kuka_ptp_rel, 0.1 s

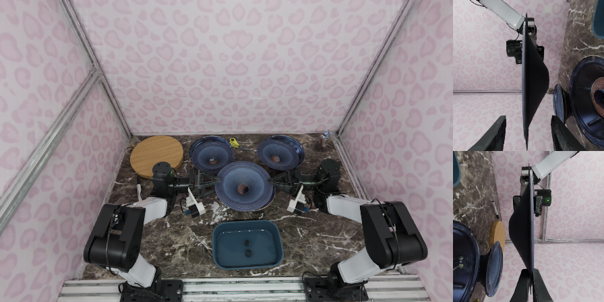R joints 6 90 37 53 -82 -91, 295 -104 235, 3 100 0, 1 0 100, 2. L joints -10 91 37 55 80 90, 292 89 231, 1 -100 1, -1 -1 -100, 49. Camera -118 65 906, 64 -1 -77, -2 -100 0

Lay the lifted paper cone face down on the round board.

L: PTP_REL {A1 -0.01, A2 -0.06, A3 -0.06, A4 -0.03, A5 -0.03, A6 0.00}
L: GRIP(50.4)
